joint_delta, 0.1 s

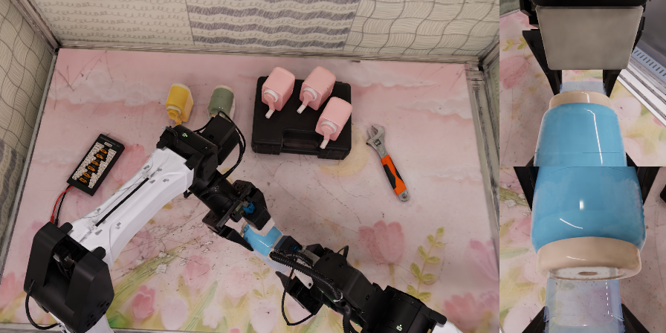R joints 57 59 38 -24 2 1, 173 -52 145, 41 56 -72, 81 -58 1, 54. L joints -32 110 90 -76 53 98, 224 13 177, -47 -67 -58, -81 59 -1, 56. Camera 77 22 911, 35 1 -94, 5 -100 0

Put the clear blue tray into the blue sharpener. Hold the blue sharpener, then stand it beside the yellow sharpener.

R497519503527499499459 L500500500500500500459
